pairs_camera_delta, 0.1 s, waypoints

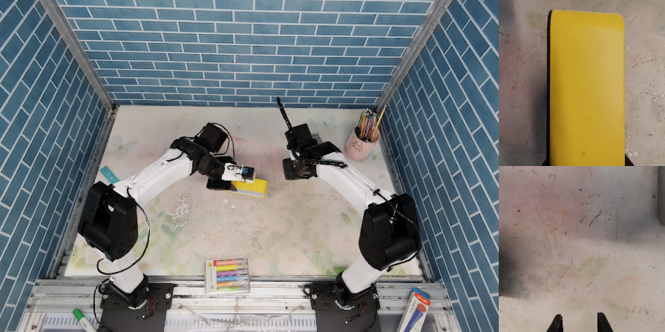R 152 18 925, -6 17 98, 99 -15 8, 24. L -47 54 885, 51 40 76, -20 91 -35, 41. Camera 909, 2 -52 -85

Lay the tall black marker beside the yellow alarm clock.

R: position x=+71 y=-63 z=-7 rotation rx=+16.2 ry=+15.9 rz=+8.1 grip=+5 | L: position x=+40 y=-36 z=-1 rotation rx=-12.2 ry=-7.2 rz=-4.7 grip=-41
